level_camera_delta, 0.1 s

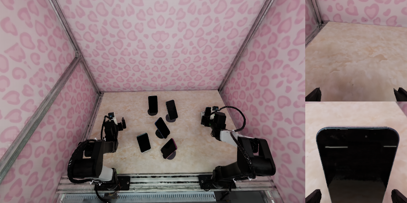R 407 808 510, 13 57 81, 99 0 -16, 91. L -277 789 491, -13 34 93, 99 -3 15, 91. Camera 885, -1 77 64, 100 2 0

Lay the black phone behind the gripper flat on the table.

R503499511503501500500 L500500500
